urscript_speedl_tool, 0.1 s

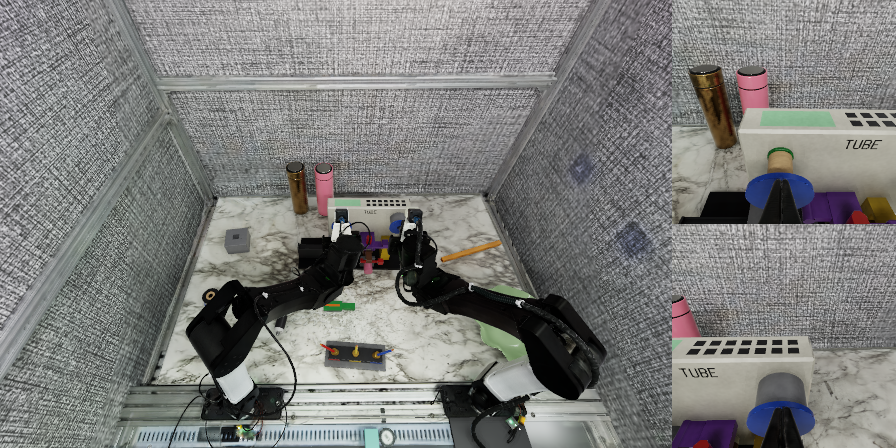R 190 654 526, 2 15 99, 100 2 -2, 0. L 13 658 529, 2 15 99, 100 -2 -2, 0. Camera 887, 0 78 63, 100 1 0

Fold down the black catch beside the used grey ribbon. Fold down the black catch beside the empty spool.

speedl(in_tool([-0.071, -0.002, 0.007, -0.01, -0.05, -0.04]), a=5) # right
rq_move(255) # right
speedl(in_tool([-0.075, -0.001, 0.010, 0.00, -0.03, 0.03]), a=5) # left
rq_move(255) # left
